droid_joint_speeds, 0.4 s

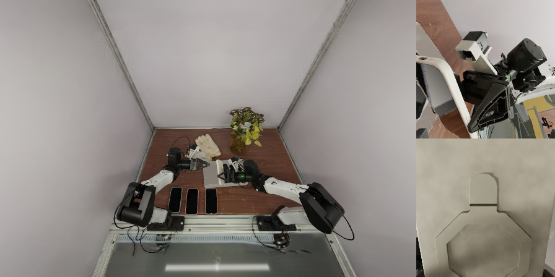R joints 35 77 29 17 -37 48, 225 -18 123, 20 88 -43, 27 -47 -84, 76. L joints -13 80 35 26 75 -44, 258 79 209, 3 -100 -9, -46 -10 88, 94. Camera -132 59 893, 65 1 -76, 0 -100 -1

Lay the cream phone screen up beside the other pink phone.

[-0.07, 0.10, -0.21, 1.08, -0.26, 0.36, 0.41, -0.08, 0.03, 0.02, 0.35, -0.08, -0.02, 0.00]
